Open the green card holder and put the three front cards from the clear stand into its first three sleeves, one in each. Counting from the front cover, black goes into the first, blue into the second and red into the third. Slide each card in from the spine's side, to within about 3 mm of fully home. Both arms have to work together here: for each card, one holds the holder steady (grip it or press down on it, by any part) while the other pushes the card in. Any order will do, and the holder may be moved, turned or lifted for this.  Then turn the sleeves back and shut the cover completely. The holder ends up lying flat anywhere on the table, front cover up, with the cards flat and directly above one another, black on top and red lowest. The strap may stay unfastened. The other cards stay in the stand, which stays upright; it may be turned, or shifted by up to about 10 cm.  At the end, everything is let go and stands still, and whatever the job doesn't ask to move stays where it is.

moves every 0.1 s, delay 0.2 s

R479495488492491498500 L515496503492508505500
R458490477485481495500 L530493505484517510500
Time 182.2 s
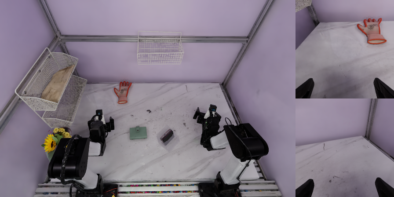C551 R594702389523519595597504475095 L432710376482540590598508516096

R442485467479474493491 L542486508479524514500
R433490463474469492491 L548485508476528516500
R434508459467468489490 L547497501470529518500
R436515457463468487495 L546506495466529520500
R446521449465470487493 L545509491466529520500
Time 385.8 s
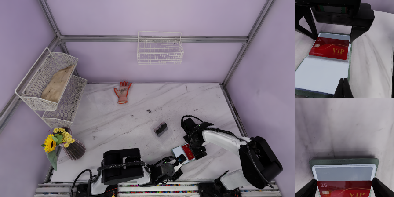C551 R568722333512599504536500407085 L550723314578545545551498414000

L495510499499500505500
L495510499499500505500
L495510499499500505500
L495510499499500505500
L495510499499500505500
L495510499499500505500
L495510499499500505500
L495510499499500505500
R499501500 L495510499499500505500
L495510499499500505500
L495510499499500505500
L495510499499500505500
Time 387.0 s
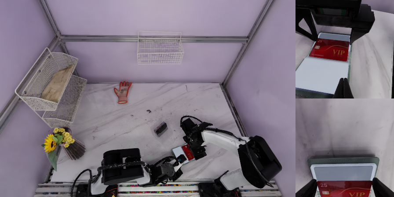C551 R568723332512599504537499407085 L550723314578545545551498414000

L495510499499500505500
L495510499499500505500
L495510499499500505500
L495510499499500505500
L495510499499500505500
L495510499499500505500
L495510499499500505500
L495510499499500505500
L495510499499500505500
L495510499499500505500
R499500499 L495510499499500505500
R497500499 L495510499499500505500
R496500498 L495510499499500505500
R496500498 L495510499499500505500
R497499498 L495510499499500505500
R498499499 L495510499499500505500
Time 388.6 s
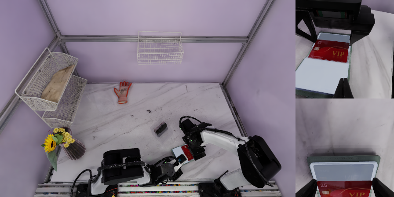C551 R567723332512599504537499407085 L550723314578545545551498414000

L495510499499500505500
L495510499499500505500
L495510499499500505500
L495510499499500505500
L495510499499500505500
L495510499499500505500
L495510499499500505500
L495510499499500505500
L495510499499500505500
L495510499499500505500
L495510499499500505500
R499500500499500501500 L495510499499500505500
R499500499499500503500 L495510499499500505500
R498500499498500504500 L495510499499500505500
R498500499498500506500 L495510499499500505500
R498500499497499506500 L495510499499500505500
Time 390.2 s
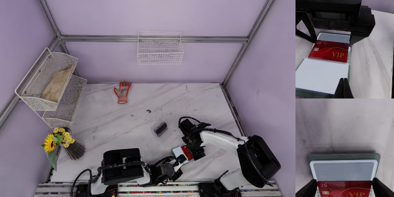C551 R566723332513599504537499407085 L550723314578545545551498414000

R497500499497499507500 L495510499499500505500
R495500498497499507500 L495510499499500505500
R492500497498499507500 L494510499499500505500
R491500496498499507500 L495511499499500505500
R489500495498499507500 L494511499499500505500
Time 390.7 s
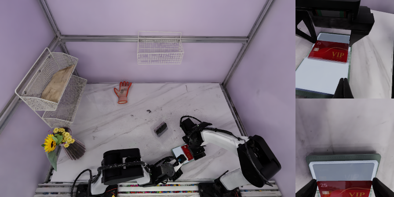C551 R566723332509600502536499407085 L550723314578544545551498414000

R488500495498499508500 L494511499499500505500
R486501494497500508500 L494511499499500505500
R486501494497499508500 L494511499499500505500
R487501495497499508500 L494511499499500505500
R487501494497499508500 L494511499499500505500
R486501495497499508500 L495510499499500505500
R486501495497499508500 L495510499499500505500
R487501494497499508500 L494511499499500505500
R487501495497499508500 L494511499499500505500
R487501495497499508500 L495510499499500505500
R488500495498500508500 L495511499499500505500
R489500495498500507500 L495511499499501505500
R493500495498500504500 L495511498499501505500
R497500496 L495511498499501505500
R499500497 L495511498499501505500
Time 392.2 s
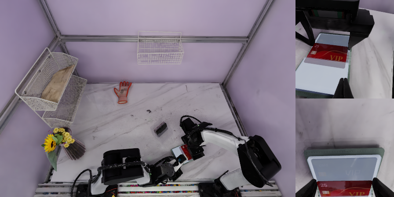C551 R563723331503600501537499407085 L550723314578544545551498414000

R500500497 L495511498499501505500
R500501497 L495511498499501505500
R501501498 L495511498499501505500
R502501498 L495511498498501505500
R503501498 L495511498498501505500
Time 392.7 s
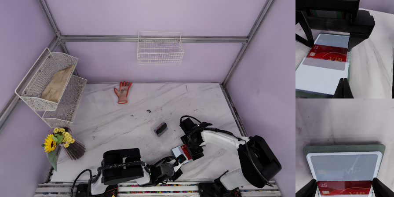C551 R563723331502600500537500407085 L550723314578544545551499414000

R504501499 L495511498498501505500
R504501499 L496511498498501505500
R505501499 L495511498498501505500
R502501498 L495511498498501505500
R499501498 L495511498498501505500
R497501497 L496511498498501505500
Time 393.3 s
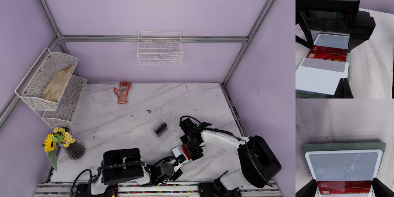C551 R562723331501600500537500407085 L550723314578544545551499414000

R495502496 L495511498498501505500
R495502497499500500500 L495511498498501505500
R496503498499500501500 L495511498498501505500
R498503499499500501500 L496511498498501505500
R499503500499501500500 L496511498498501505500
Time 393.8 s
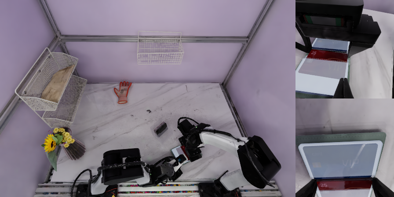C551 R558723329498600499537500407085 L549723314578544545551499414000

R501503501 L496511498499501505500
R503502502 L496511498499501505500
R504502503 L496511498499501505500
R505502503 L496511498498501505500
R505502503500500497500 L496511498498501505500
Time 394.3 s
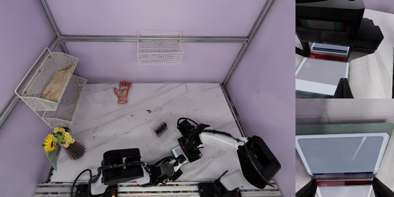C551 R557723328495600498537500407085 L549723314578544545551499414000

R505502503500500497500 L496511498498501505500
R505502503501500497500 L496511498498501505500
R505502504501500497500 L496511498498501505500
R505502503501500497500 L496511498498501505500
R505502503 L496511498498501505500
R505501503 L496511498498501505500
R505501503 L496511498498501505500
R505501503 L496511498498501505500
R504500503 L496511498498501505500
